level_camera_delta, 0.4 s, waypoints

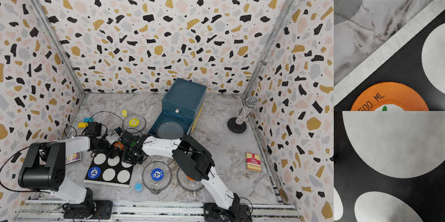R -199 851 366, -44 90 3, 89 44 -6, 0. L -278 850 452, 38 85 36, 69 0 -73, 85. Camera 866, 0 77 64, 100 0 0

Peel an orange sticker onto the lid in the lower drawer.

R502512500499501497500 L498503498499499501471
